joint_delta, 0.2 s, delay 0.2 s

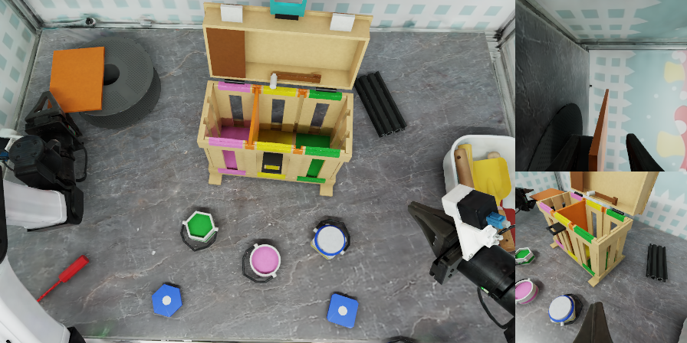R joints -7 39 32 -25 -41 -24, 249 -226 208, 72 57 -40, 62 -78 2, 0. L joints 13 124 42 75 -4 -91, 485 436 75, 94 31 -12, 11 4 99, 42. Camera 122 1 729, 33 2 -94, 3 -100 -1

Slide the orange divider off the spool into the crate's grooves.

L500500500499500502458
